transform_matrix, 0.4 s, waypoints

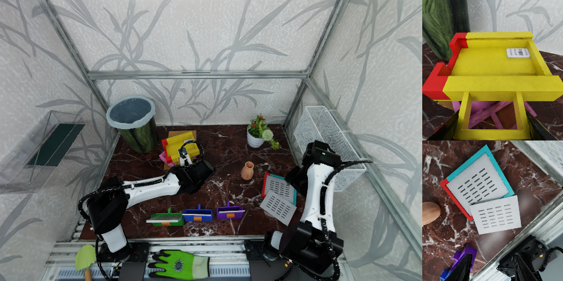R 191 -400 214, 10 -5 -99, -81 -59 -5, 45. L 349 63 171, 86 30 -42, 35 -94 4, 64. Camera -116 -58 893, 64 -1 -77, -1 -100 0
right matrix: 0.585 -0.805 0.099 0.191 -0.805 -0.591 -0.054 -0.400 0.102 -0.048 -0.994 0.214; gripper: 0.045
left matrix: 0.377 0.348 0.858 0.349 0.179 -0.937 0.301 0.063 0.909 0.040 -0.415 0.171; gripper: 0.064

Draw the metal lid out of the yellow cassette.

right matrix: 0.587 -0.803 0.097 0.191 -0.803 -0.594 -0.056 -0.400 0.103 -0.045 -0.994 0.215; gripper: 0.044
left matrix: 0.372 0.363 0.854 0.346 0.145 -0.932 0.332 0.070 0.917 0.000 -0.400 0.167; gripper: 0.051
